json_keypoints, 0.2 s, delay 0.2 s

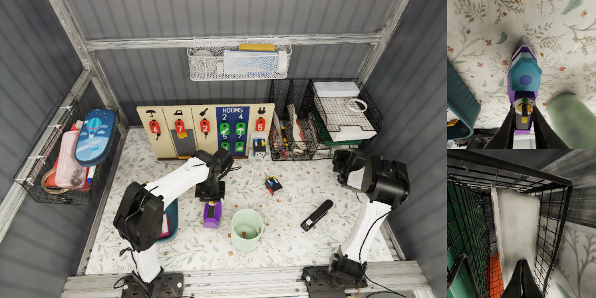R 507 -487 34, 91 -14 -40, -40 3 -92, 0. L 265 101 101, -1 1 -100, -10 -100 0, 23. Camera -112 57 900, 61 -1 -79, -4 -100 -2
{"right": {"points": [397.8, -470.0, 82.3, 510.6, -487.1, 43.7, 502.6, -486.6, 25.3]}, "left": {"points": [266.7, 100.5, 221.2, 262.8, 79.7, 101.1, 267.0, 122.9, 101.3]}}

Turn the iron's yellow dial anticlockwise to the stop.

{"right": {"points": [397.9, -470.1, 82.4, 510.6, -487.1, 43.6, 502.6, -486.6, 25.3]}, "left": {"points": [267.2, 101.2, 256.9, 262.8, 80.3, 136.8, 267.5, 123.7, 137.1]}}
